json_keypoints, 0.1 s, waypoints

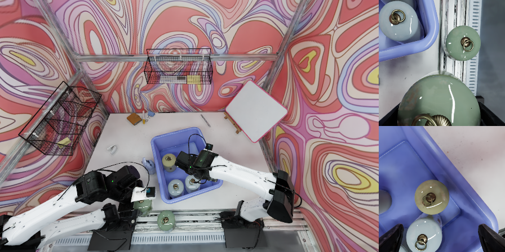R 192 -126 179, 46 -17 -87, -36 -93 0, 93. L 49 148 177, -3 -39 -92, -100 -3 5, 81. Camera -125 -54 881, 64 -1 -77, -2 -100 -1
{"right": {"points": [137.5, -105.6, 283.5, 212.3, -73.3, 178.9, 171.9, -178.8, 178.5]}, "left": {"points": [52.5, 194.7, 287.8, -1.8, 146.6, 179.7, 99.1, 149.8, 174.8]}}

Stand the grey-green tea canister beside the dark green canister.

{"right": {"points": [161.6, -96.4, 270.2, 235.1, -69.0, 163.2, 189.0, -172.3, 164.8]}, "left": {"points": [55.4, 191.0, 267.8, 20.3, 133.5, 161.5, 96.0, 138.4, 160.9]}}
